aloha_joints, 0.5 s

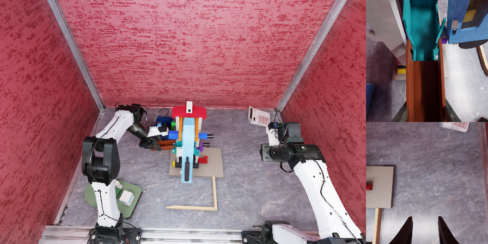R joints -1 66 66 -58 -1 0, 288 -307 225, 52 0 -85, 0 -100 0, 33. L joints -6 117 99 -77 43 87, 360 152 151, -13 -67 -73, -99 6 12, 39. Camera -122 37 898, 65 1 -76, 2 -100 1
[-0.106, 2.041, 1.727, -1.346, 0.749, 1.513, 0.40, -0.009, 1.157, 1.155, -1.013, -0.012, -0.007, 0.34]

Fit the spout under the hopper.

[-0.101, 2.050, 1.698, -1.310, 0.744, 1.506, 0.00, -0.009, 1.157, 1.155, -1.013, -0.012, -0.007, 0.34]
